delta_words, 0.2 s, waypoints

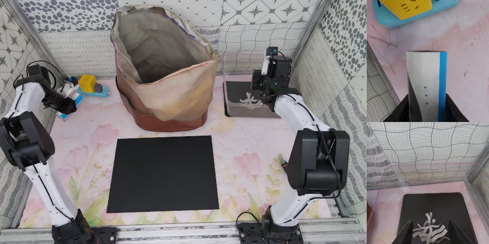R 283 633 621, 7 49 87, 100 0 -8, 43. L -509 764 579, 1 94 35, 89 15 -43, 40. Camera 850, -2 84 54, 100 3 0

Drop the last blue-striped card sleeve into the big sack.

R right 0 tipaway 0 open 1 L up 20 near 1 tipaway 1 tipleft 1 close 1
